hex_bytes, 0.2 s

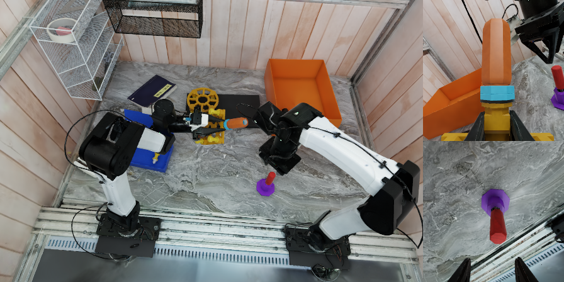R 200 727 350, 0 100 0, 67 0 -74, 45. L 41 690 480, 100 -3 -5, -3 44 -90, 22. Camera 894, 1 85 52, 100 -1 0

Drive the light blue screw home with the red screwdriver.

80180680E8097FD7FE80C800800800800800800D15
